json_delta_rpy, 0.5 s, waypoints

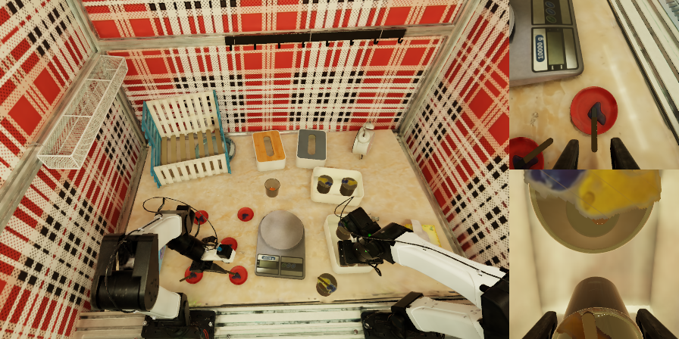R 191 -211 43, 23 1 -97, 4 -100 0, 66. L 151 187 59, -19 -69 -70, -97 25 1, 25. Camera -128 67 885, 62 3 -79, 1 -100 -3

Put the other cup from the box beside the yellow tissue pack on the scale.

{"right": {"position": {"x": -7.5, "y": -5.0, "z": 22.1}, "rotation": {"roll": -0.2, "pitch": 0.7, "yaw": 0.3}, "grip": 0.83}, "left": {"position": {"x": 0.4, "y": -0.5, "z": -0.1}, "rotation": {"roll": 0.0, "pitch": -0.1, "yaw": 0.0}, "grip": 0.30}}
